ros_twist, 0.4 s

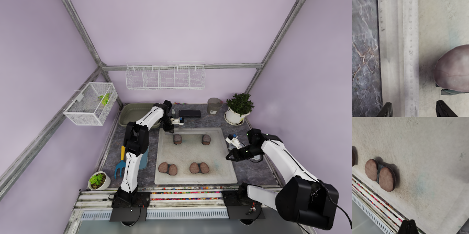R 186 -251 118, 3 55 -83, 25 -81 -52, 0. L 426 81 70, -1 -34 -94, -100 1 1, 48. Camera -52 57 795, 63 0 -77, -1 -100 -1

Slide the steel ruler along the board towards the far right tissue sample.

right_twist: {linear: {x: 0.001, y: 0.000, z: -0.001}, angular: {x: 0.00, y: 0.00, z: 0.00}}
right_gripper: {position: 0.000}
left_twist: {linear: {x: 0.002, y: -0.002, z: -0.055}, angular: {x: -0.02, y: 0.01, z: 0.00}}
left_gripper: {position: 0.048}
